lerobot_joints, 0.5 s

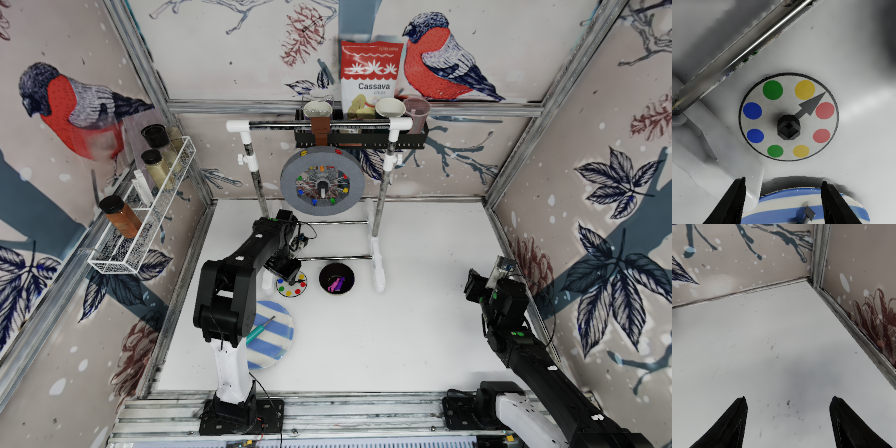R joints -1 52 20 9 13 9, 316 -347 155, 89 -24 -39, -28 -96 -7, 58. L joints -12 113 86 -63 1 22, 365 230 72, 1 0 -100, -54 -84 0, 50. Camera -93 87 894, 63 -2 -77, -1 -100 1
{"right_j1.pos": -0.6, "right_j2.pos": 52.4, "right_j3.pos": 19.8, "right_j4.pos": 9.4, "right_j5.pos": 13.1, "right_j6.pos": 8.8, "right_grip.pos": 58, "left_j1.pos": -12.0, "left_j2.pos": 112.6, "left_j3.pos": 86.3, "left_j4.pos": -62.7, "left_j5.pos": 0.5, "left_j6.pos": 22.0, "left_grip.pos": 50}

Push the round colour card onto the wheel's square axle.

{"right_j1.pos": -0.6, "right_j2.pos": 52.4, "right_j3.pos": 19.8, "right_j4.pos": 9.5, "right_j5.pos": 13.1, "right_j6.pos": 8.8, "right_grip.pos": 60, "left_j1.pos": -13.3, "left_j2.pos": 116.4, "left_j3.pos": 86.0, "left_j4.pos": -58.4, "left_j5.pos": 0.5, "left_j6.pos": 20.8, "left_grip.pos": 50}
